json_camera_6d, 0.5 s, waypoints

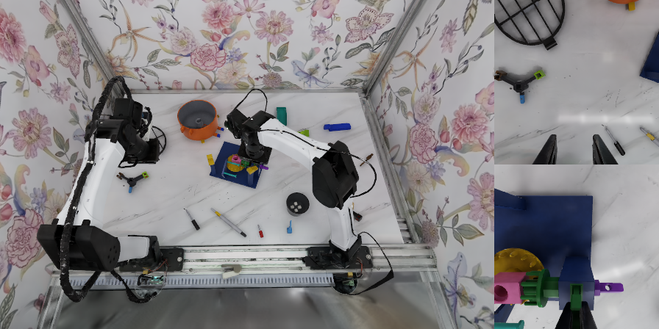R 31 -17 927, 6 33 94, 95 27 -15, 7. L -300 -22 810, -2 21 98, 100 -1 2, 31. Camera 903, 0 -50 -87
{"right": {"position": [0.031, -0.017, 0.927], "rotation": [0.304, -0.906, 0.295, 0.951, 0.269, -0.154], "gripper": 0.007}, "left": {"position": [-0.300, -0.022, 0.810], "rotation": [-0.012, -0.978, 0.206, 1.000, -0.008, 0.018], "gripper": 0.031}}

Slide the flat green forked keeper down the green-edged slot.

{"right": {"position": [0.031, -0.018, 0.925], "rotation": [0.304, -0.904, 0.301, 0.951, 0.270, -0.151], "gripper": 0.000}, "left": {"position": [-0.300, -0.023, 0.810], "rotation": [-0.012, -0.979, 0.205, 1.000, -0.008, 0.018], "gripper": 0.030}}
